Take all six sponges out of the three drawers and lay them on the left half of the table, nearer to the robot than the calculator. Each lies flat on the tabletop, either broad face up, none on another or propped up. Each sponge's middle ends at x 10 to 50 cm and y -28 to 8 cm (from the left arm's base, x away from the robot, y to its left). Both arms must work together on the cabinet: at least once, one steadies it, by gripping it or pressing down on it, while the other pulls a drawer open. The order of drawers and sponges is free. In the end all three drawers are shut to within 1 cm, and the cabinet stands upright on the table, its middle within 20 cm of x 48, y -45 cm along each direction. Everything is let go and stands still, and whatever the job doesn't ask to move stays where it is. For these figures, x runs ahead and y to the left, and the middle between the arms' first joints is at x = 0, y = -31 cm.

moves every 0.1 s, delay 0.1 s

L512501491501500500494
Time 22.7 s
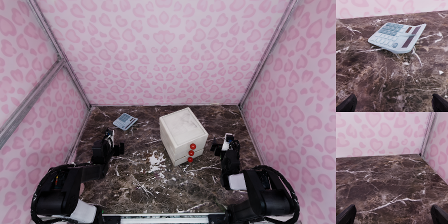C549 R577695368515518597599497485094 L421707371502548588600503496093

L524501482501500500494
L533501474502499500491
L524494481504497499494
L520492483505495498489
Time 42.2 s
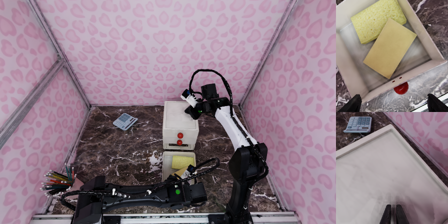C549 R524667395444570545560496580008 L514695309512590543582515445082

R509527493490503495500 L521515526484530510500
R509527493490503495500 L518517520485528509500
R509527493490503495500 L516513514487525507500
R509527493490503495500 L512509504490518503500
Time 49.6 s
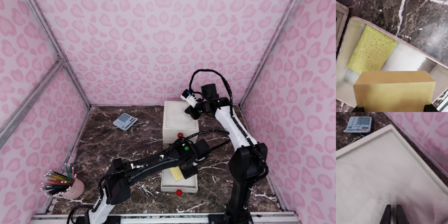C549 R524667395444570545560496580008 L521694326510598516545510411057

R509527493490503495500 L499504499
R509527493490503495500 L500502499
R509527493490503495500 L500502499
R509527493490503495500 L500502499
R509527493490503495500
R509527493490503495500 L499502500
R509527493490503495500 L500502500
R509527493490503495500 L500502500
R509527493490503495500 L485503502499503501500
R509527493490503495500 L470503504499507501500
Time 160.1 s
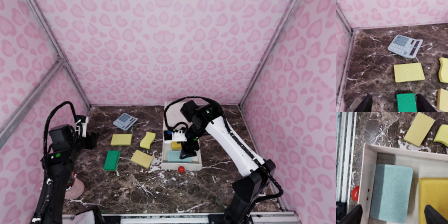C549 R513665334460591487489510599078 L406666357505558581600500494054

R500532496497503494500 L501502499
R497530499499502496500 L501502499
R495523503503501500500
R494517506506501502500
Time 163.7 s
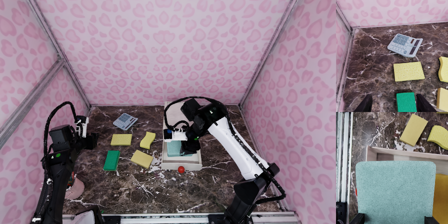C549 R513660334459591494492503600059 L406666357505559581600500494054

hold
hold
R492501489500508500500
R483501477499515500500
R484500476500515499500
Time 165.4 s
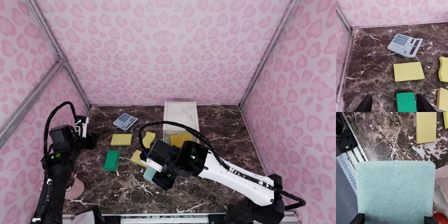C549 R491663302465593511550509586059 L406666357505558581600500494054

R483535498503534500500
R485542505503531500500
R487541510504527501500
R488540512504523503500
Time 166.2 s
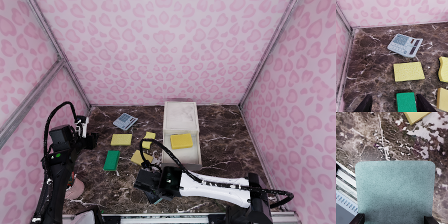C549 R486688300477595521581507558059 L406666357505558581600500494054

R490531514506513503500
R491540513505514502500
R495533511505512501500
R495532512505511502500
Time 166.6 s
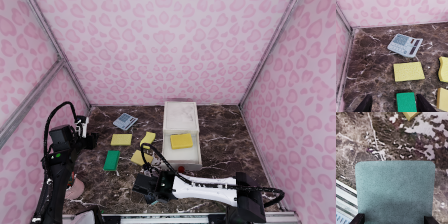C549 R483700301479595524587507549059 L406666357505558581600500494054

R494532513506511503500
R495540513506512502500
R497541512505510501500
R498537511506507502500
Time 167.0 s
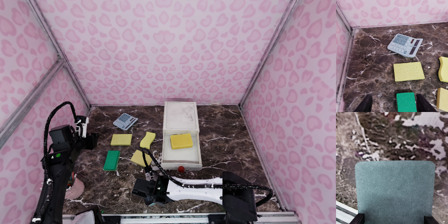C549 R482714302482595525591507540059 L406666357505558581600500494055

R498527511506504502500
R498522511506503502500
R498513511506503502500
R501507509506502501500
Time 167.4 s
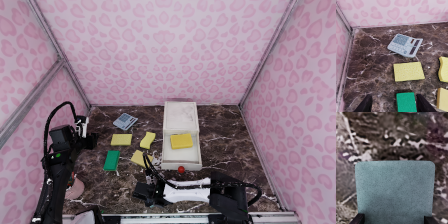C549 R481721302481595525592508539059 L406666357505558581600500494055

R503502509506502500528
R504501509506502500528
R506501508506502499517
R506502508506502499500
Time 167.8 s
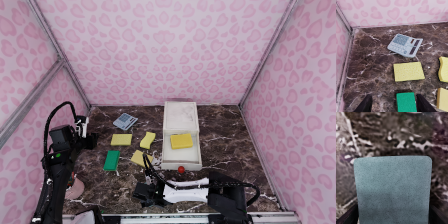C549 R480722302479594526592510538085 L406666357505558581600500494055

R505500507505502499500
R503499506503502499500
R501483503
R501468501
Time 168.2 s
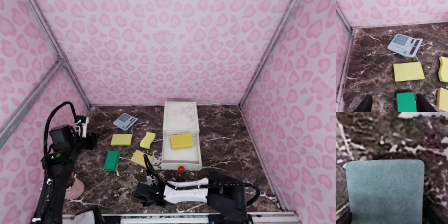C549 R482722304481593530593507537085 L406666357505558581600500494055

R499453500
R497441501
R499453500
R504473499
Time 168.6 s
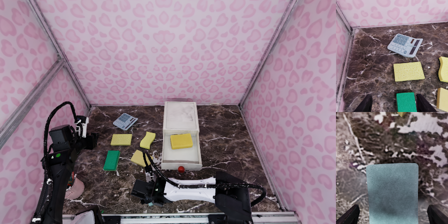C549 R480709305479593532593508536085 L406666357505558581600500494055

R507490497
R505495497
R502494498
R500493499
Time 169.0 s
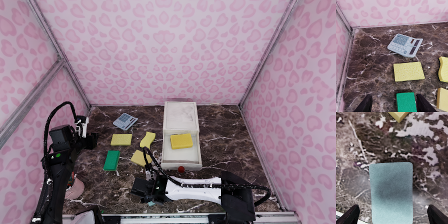C549 R482708305482593531593506536085 L406666357505558581600500494055

R498493499
R497493499
R497493499
R498496499
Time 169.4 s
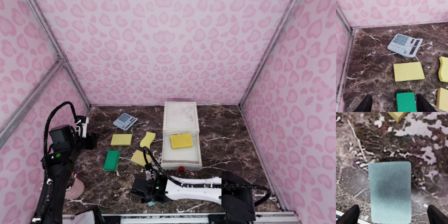C549 R482707305483593531593505536085 L406666357505558581600500494055

R498497499
R498499499
hold
hold
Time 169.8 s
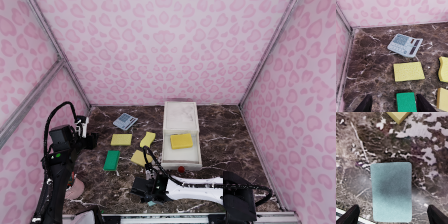C549 R482707305482593531593506536085 L406666357505558581600500494055

hold
R500478500501492499494
R501456501502484497494
R502437502504477496489
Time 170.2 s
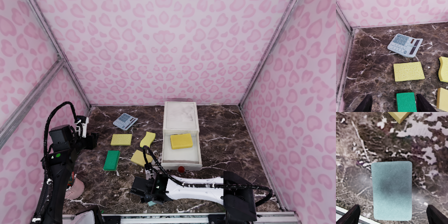C549 R481702305480593530591506540080 L406666357505558581600500494055

R505431502504473495489
R511436500504471491489
R515444500504471487489
R518449501504470485489
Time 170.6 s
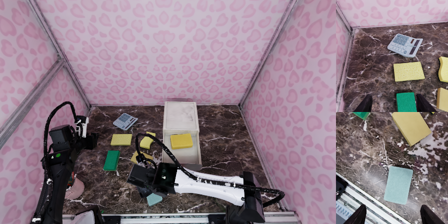C549 R478679306471591530581507559066 L406666357505558581600500494055

R520453502504470485489
R525467508504470483489
R529479513503469482489
R534494519503471482489
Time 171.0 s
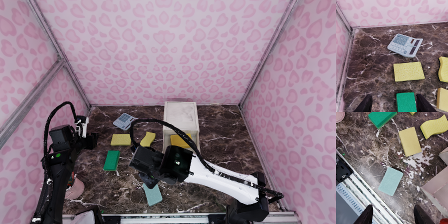C549 R483655309467590528561498579048 L406666357505558581600500494055

R535502523502472484489
R530507520501474487491
R529505521501475491495
R529503521502476494500
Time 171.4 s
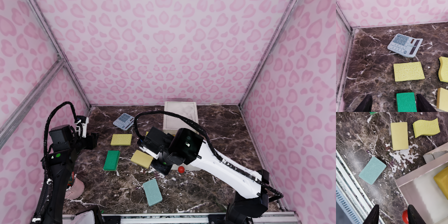C549 R494655319473593524544490589035 L406666357505558581600500494055

R531504524502476495500
R522506515501481495500
R520509516501480495500
R521511518500479494500
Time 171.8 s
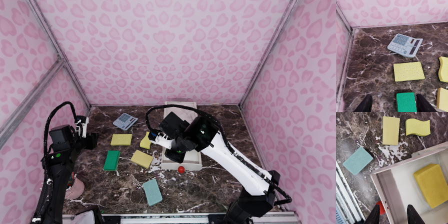C549 R503653327472593524533486593035 L406666357505558581600500494055

R527511523500478495500
R521509518500482496500
R517513517500482496500
R516518518500481497500
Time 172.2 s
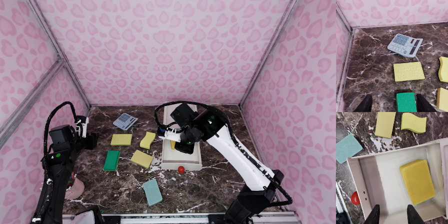C549 R511654335473594522520483597035 L406666357505558581600500494055

R517520521499482497500
R511529524499487498500
R500536524499489499500
R494536517498491500500
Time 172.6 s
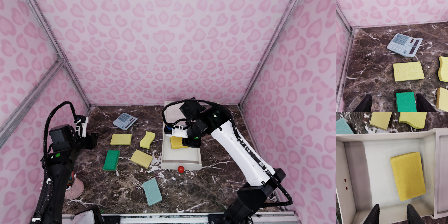C549 R518658342474595520510482598035 L406666357505558581600500494055

R492536518499493501500
R492535520499495501500
R493535519499496501500
R493533515499496501500
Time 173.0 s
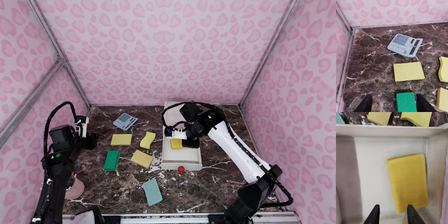C549 R518667346474595519505482598035 L406666357505558581600500494055

R493532510498496501500
R493530507498497501500
R494524505498497501500
R494521504498497501500
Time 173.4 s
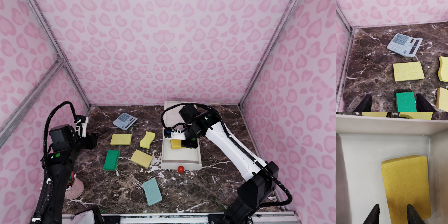C549 R517674349474595519505482598035 L406666357505558581600500494055

R495519503498497501500
R496521502498497500500
R497522501497497500500
R497521501497498500500
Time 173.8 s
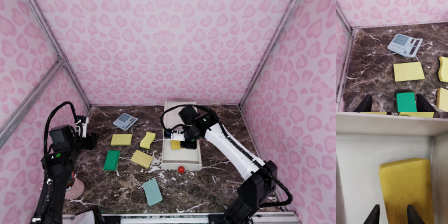C549 R517676349473594519504482598035 L406666357505558581600500494055

R498520502498498501500
R498517501498498501500
R498514500498498500500
R497510500498497501500
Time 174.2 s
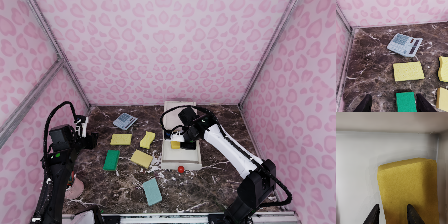C549 R517679350473595519504482598035 L406666357505558581600500494055

R497510499498497500500
R498510499498497500500
R498510499497498500500
R498510498497498500500
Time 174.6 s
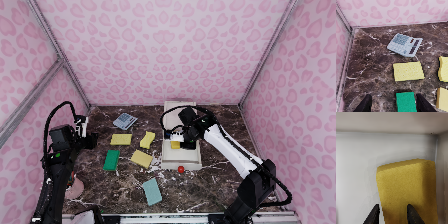C549 R517679350473594519504481598035 L406666357505558581600500494055

R499509498497499500500
R499508499
R499506499
R500504499
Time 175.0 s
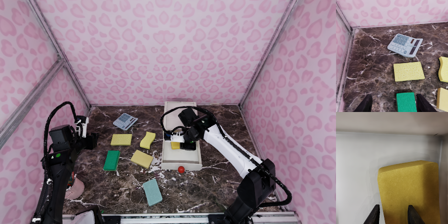C549 R516681350472594518503483598035 L406666357505558581600500494055

R500503499
R500503499
R500503499
R500503499
R500503499
R499501494
R499500489499499500500
R499500483497498500500
R499500477496497500500
R497499472495496501500
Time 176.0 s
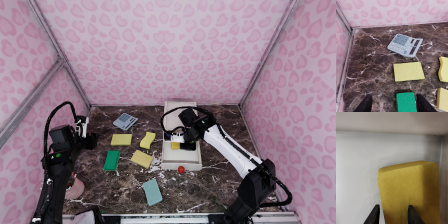C549 R516681350471594518503482598035 L406666357505558581600500494055

R497499465494495501500
R496499460492494501500
R497499457490494501500
R498498459490494500500
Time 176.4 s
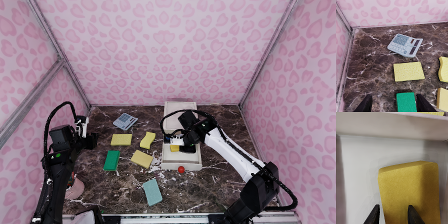C549 R515681346469594517500482598035 L406666357505558581600500494055

R500497459490495500500
R502495464491496499500
R504493469493498499500
R505488474494499499500
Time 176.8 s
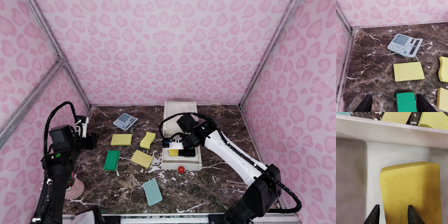C549 R513680339467594511495487599035 L406666357505558581600500494055

R506483477495500499500
R505472479496500499500
R505463481
R503467492498499501517
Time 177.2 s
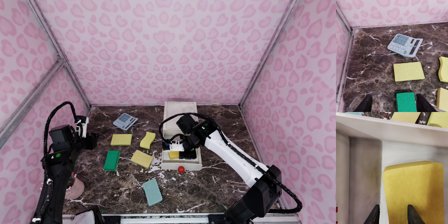C549 R514678335469595506494492599035 L406666357505558581600500494055

R503478501498499501517
R504489502498499500510
R505493505499498500519
R505489507500498502519
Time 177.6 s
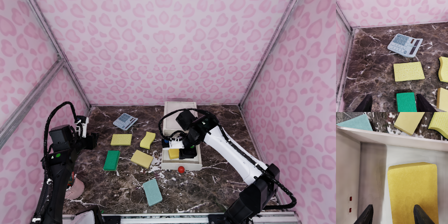C549 R514674335469595502492496600056 L406666357505558581600500494055

R503486509502498503510
R502486507502498503500
R502487505502498502518
R502487506502497502518
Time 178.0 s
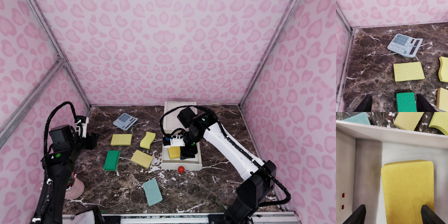C549 R514675338469595499491498600074 L406666357505558581600500494055

R502487508502497502510
R502488508502498502500
R502488505502498502500
R502487501502499502500
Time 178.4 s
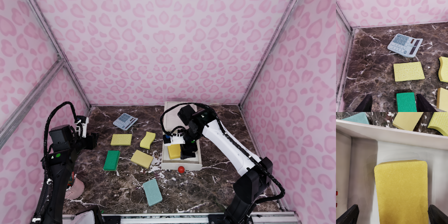C549 R514675340468595497489499599087 L406666357505558581600500494055

R502486500503499502500
R502486500503500502500
R502486501504500502500
R502486501504500502500
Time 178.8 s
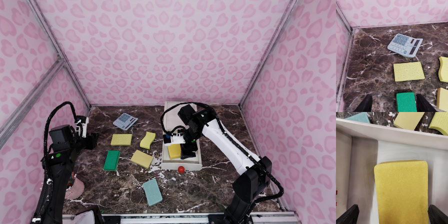C549 R515675340468595496488500599087 L406666357505558581600500494055

R501487500503500502500
R502490499503500501500
R502492499
R502494499
